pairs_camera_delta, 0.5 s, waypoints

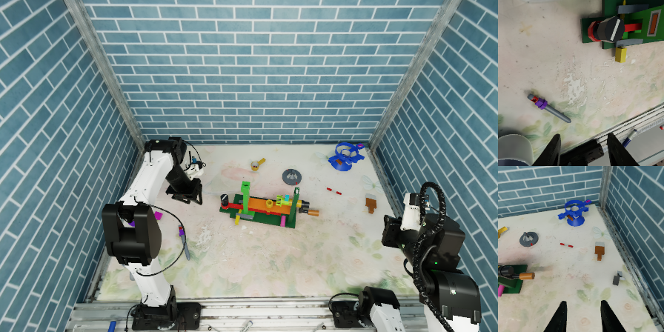R 396 147 675, 15 -31 94, 98 15 -11, 32. L -187 121 841, 27 67 69, 93 1 -37, 45. Camera 903, 1 -64 -77

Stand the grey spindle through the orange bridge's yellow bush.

R: position x=+0 y=+0 z=+0 grip=+1 | L: position x=-75 y=+87 z=+72 rotation rx=-27.6 ry=-31.7 rz=-16.2 grip=+1
